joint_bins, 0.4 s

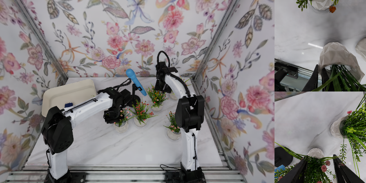R joints 10 129 120 -64 12 26, 506 -244 130, 33 -16 -93, -31 -95 5, 62. L joints -42 116 98 -79 -4 -56, 275 76 110, -4 14 -99, 25 -96 -14, 9. Camera -58 -59 794, 64 0 -77, -1 -100 0

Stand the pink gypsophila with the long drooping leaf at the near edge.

130 111 101 131 129 128 168 121 112 103 135 129 121 0
